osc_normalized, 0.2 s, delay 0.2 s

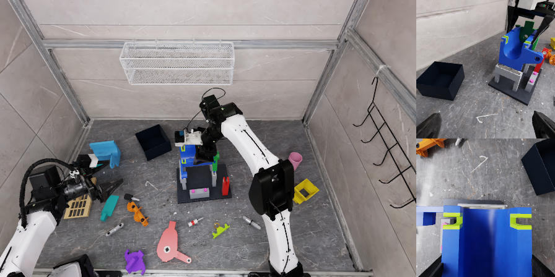R 387 -26 196, 3 50 -86, 99 13 11, 78. L 288 247 217, 65 -72 -24, -74 -67 0, 94. Camera -115 -77 873, 65 1 -76, 1 -100 0

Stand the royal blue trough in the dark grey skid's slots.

[0.005, -0.005, -0.032, 0.008, -0.004, 0.001, 0.22, 0.000, 0.000, 0.000, 0.000, 0.000, 0.000, -1.00]
